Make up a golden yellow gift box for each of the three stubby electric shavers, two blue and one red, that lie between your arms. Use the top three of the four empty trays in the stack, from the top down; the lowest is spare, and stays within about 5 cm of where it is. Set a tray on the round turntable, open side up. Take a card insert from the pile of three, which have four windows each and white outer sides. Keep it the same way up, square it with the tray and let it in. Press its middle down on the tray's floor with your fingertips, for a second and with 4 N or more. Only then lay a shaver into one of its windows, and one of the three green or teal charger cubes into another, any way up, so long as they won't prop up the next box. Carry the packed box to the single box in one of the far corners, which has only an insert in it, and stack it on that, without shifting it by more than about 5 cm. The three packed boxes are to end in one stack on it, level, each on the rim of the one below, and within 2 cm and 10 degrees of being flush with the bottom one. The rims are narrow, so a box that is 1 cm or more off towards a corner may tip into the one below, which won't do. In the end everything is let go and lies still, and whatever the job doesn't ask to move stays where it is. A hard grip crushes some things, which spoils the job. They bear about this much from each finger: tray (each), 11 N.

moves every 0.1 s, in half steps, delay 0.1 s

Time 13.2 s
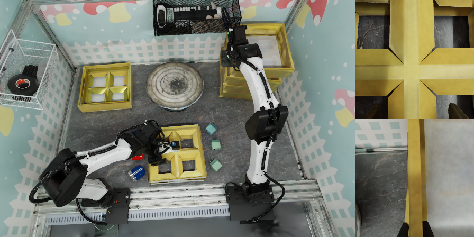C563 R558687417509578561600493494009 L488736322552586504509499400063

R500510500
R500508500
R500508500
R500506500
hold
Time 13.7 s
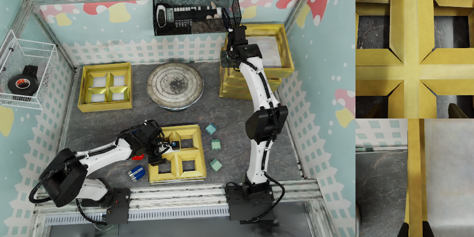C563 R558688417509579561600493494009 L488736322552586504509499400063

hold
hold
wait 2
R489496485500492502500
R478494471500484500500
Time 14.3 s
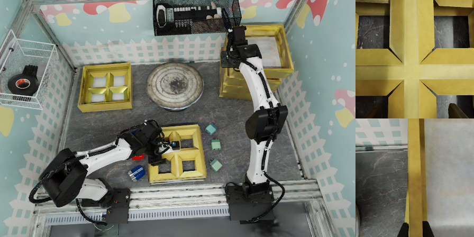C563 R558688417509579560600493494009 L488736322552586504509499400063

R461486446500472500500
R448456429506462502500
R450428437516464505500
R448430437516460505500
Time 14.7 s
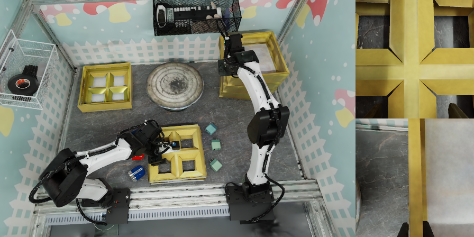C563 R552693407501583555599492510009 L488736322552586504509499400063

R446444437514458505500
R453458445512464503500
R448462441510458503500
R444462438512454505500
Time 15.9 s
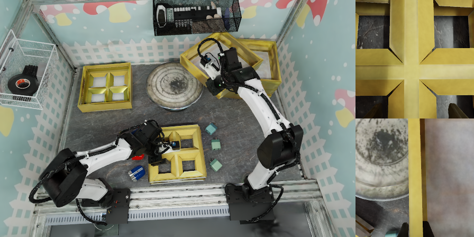C563 R532691386467582547576494565009 L488736322552586504509499400063

R437476448504438506500
R437482448504436506500
R435486452502436506500
R437500452500436506500
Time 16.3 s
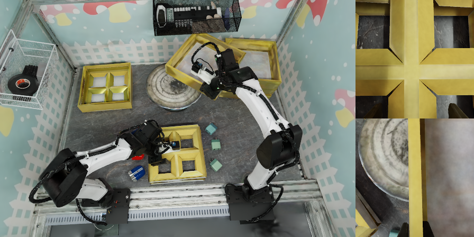C563 R524691380454581536554493584009 L488736322552586504509499400063

R439510452496436506500
R443522448494438508500
R445526449494438508500
R453532453493446510500
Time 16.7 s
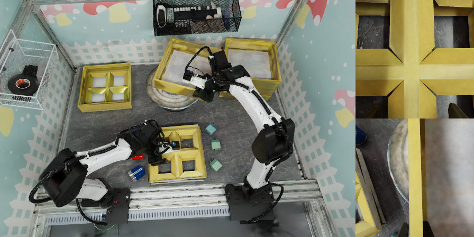C563 R517696376446582520529495596009 L488736322552586504509499400063

R461532458495454510500
R470526466495466510500
R480524471495476510500
R483524477495484510500
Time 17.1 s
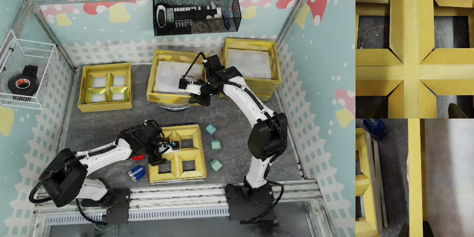C563 R513703372443582507508497600009 L488736322552586504509499400063

R485520481495490510500
R485510485495492510500
R485504487497494510500
R485504487497494510500
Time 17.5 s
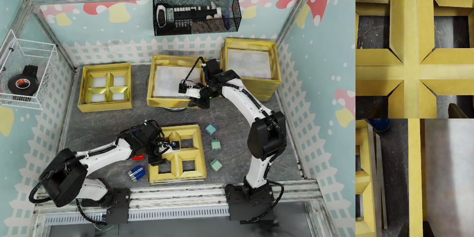C563 R512707371442582506506497600009 L488736322552586504509499400063

R487508485496494508500
R487508483496494508500
R487504485496494508500
R487504483494496508500
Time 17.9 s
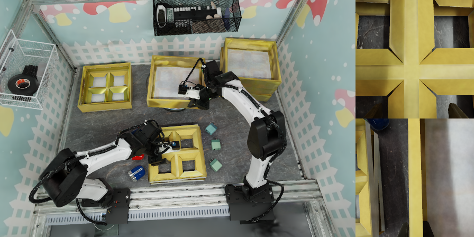C563 R512710371442582506506496600009 L488736322552586504509499400063

R489498485494496508500
R487496485494496508500
R489494483494496508500
R489494483494496508500
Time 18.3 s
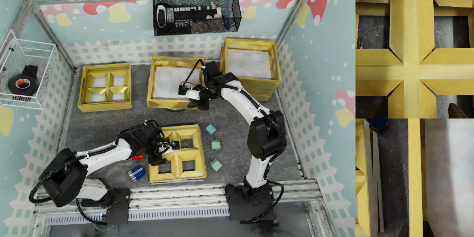C563 R512710372442581507506496600009 L488736322552586504509499400063

R489494483494496508500
R489494483494496508500
R493496488496496506500
R497496490
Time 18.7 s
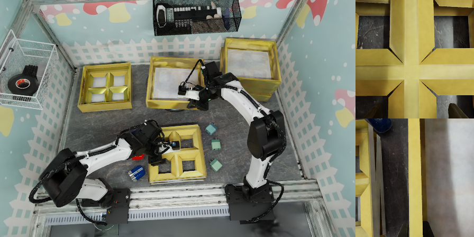C563 R511710371440580505505498600009 L488736322552586504509499400063

R500498494
R500498496
R502498496
R502498496
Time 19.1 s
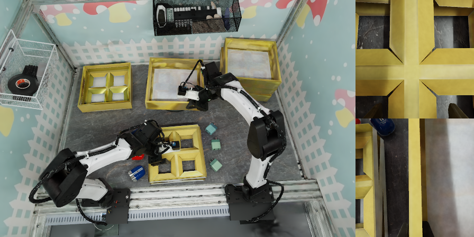C563 R510710370439579503504499600008 L488736322552586504509499400063

R502500498
hold
hold
hold
hold
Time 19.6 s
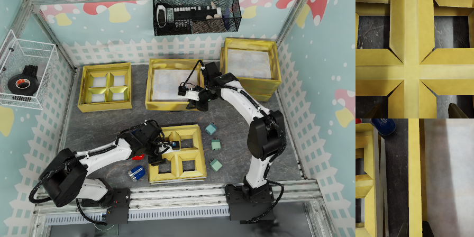C563 R511710370439579503503499600008 L488736322552586504509499400063

hold
R502498500500502500520 L500500500500500500480
R502498500500502500520 L500500500500500500480
R502498500500502500511 L500500500500500500489
hold
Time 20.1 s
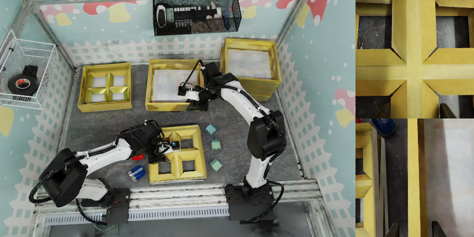C563 R511710369439579503503499600028 L488736322552586504509499400046

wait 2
R510482501
R518466501
R530446500
R538426500
R550414501
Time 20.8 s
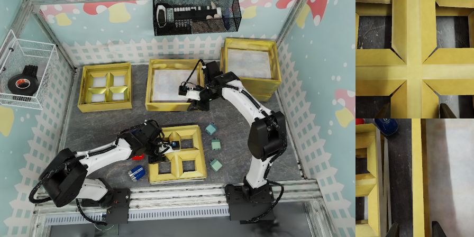C563 R512707369439580502504500600028 L488736322552586504509499400046

R554410495500502500500
R547430489
R559454478494510496500 L498484500
R574474468492522494500 L496466500
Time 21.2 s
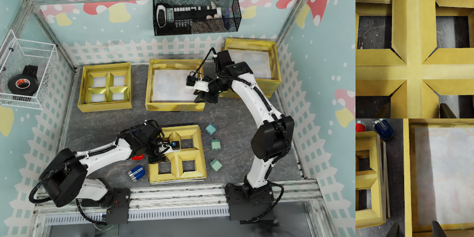C563 R520693370439579507506497600028 L488736322552586504509499400046

R578484471492526494500 L496460500
R582502473493532492500 L496440496
R579520479493536492500 L495430488498498502500
R575534485491536489500 L491432483498496502500
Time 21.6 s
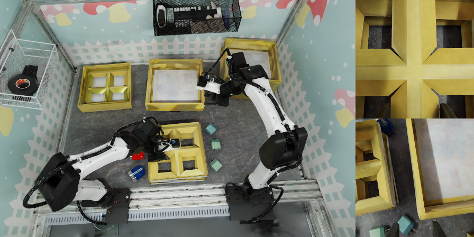C563 R530690365440579511517499599028 L489728323553585505509500400045

R572536494494538492500 L491428479498490502500
R568534500496538492500 L490432473496486504500
R570538498496540492500 L490428473494482506500
R552526505498530492500 L489450483496482506500
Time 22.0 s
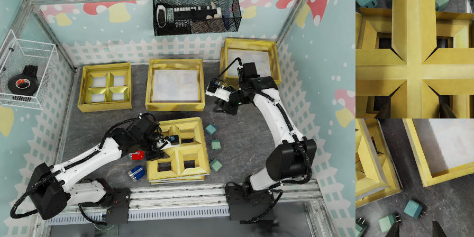C563 R541697360445582517535504594028 L489713320556583507512501401045

R556528503498532492500 L488450495496474508500
R562532502498534492500 L488446501496468508500
R572540494496538492500 L494436508498464508500
R578542495496540492500 L494440528500460506500
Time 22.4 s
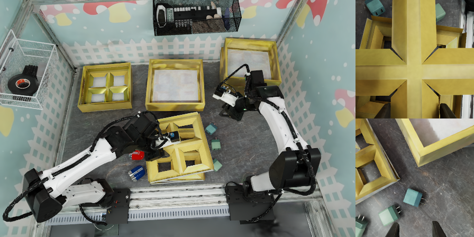C563 R547701357449583522546505588028 L489704319555583511520499402045

R580544495496542492500 L493454544498454508500
R572540496496538492500 L489474547495456510500
R574540495496540492500 L494490564495454510500
R576542495496542492500 L494498574495452510500
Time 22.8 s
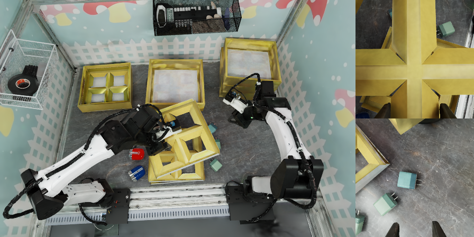C563 R557708354455585529562506578028 L490693323552583520537499407045

R568536496496536494500 L494500570498458508500
R560530500496530494500 L495498582500454506500
R552524501498526494500 L497496590502450506500
R540520502498520494500 L497496576502458506500
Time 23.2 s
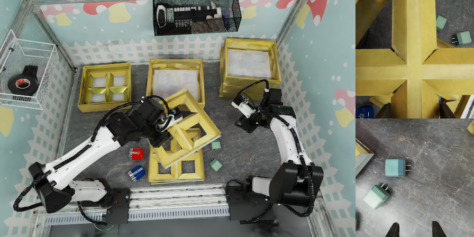C563 R567713352461586534575507566028 L491692334545585528556498417045

R528512504498514494500 L497498582502456504500
R520506507500510494500 L493498588502452504500
R518504507498508494500 L493500578502458504500
R516504505498508496500 L493502584504454504500
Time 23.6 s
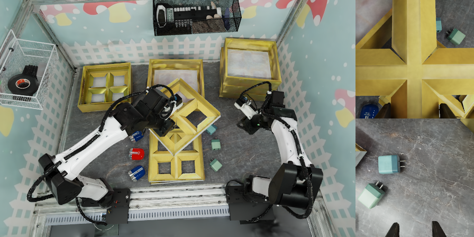C563 R568714351463586535577507564028 L492690343540585534568497427045

R516504505498506496500 L493502588502452504500
R514504505498506496500 L493500576504458504500
R510504505 L491502586504454504500
R506502504 L489506587504450506500
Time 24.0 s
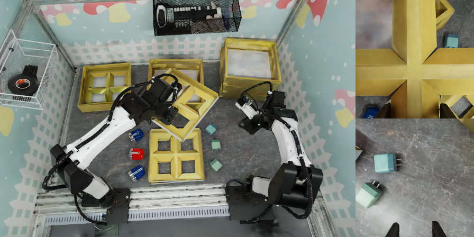C563 R570714352465587535578506562028 L493689353534585540580497440045

R502502504 L489506577504458504500
L489510583504454506500
L487514587502452506500
L489510579504458506500
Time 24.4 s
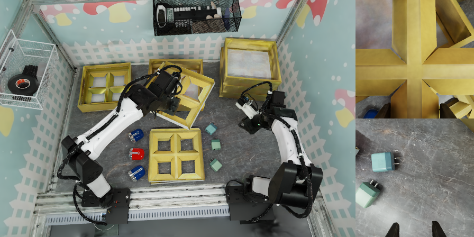C563 R570715352466587535579506561028 L494689363526585545589496455045

R500496502 L487520583502454506500
R500496502 L485526585500452508500
R500496502 L489522579502456508500
L489538581501456510500
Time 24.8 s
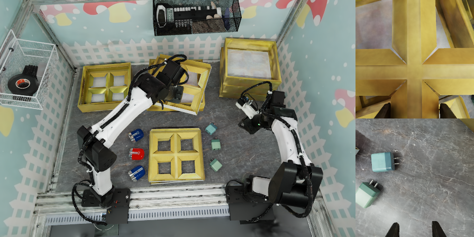C563 R570715352466587535579506561028 L496689375519585550596495472045

L486548571499458512500
L488548571499460510500
L483542553499470510500
L480544539499478512500
